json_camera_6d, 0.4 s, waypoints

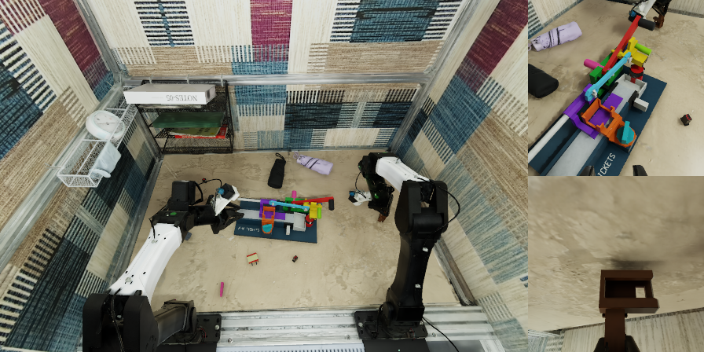R 455 137 911, 45 73 51, 49 -68 55, 12. L -82 113 763, 81 1 58, 42 69 -59, 24. Camera 863, -1 -63 -78
{"right": {"position": [0.455, 0.137, 0.911], "rotation": [-0.744, -0.002, 0.668, 0.491, -0.679, 0.546], "gripper": 0.012}, "left": {"position": [-0.082, 0.113, 0.763], "rotation": [0.405, -0.723, -0.560, 0.417, 0.691, -0.591], "gripper": 0.024}}

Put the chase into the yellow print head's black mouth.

{"right": {"position": [0.455, 0.142, 0.919], "rotation": [-0.742, 0.003, 0.670, 0.492, -0.677, 0.548], "gripper": 0.005}, "left": {"position": [-0.082, 0.113, 0.763], "rotation": [0.405, -0.724, -0.559, 0.416, 0.690, -0.592], "gripper": 0.023}}
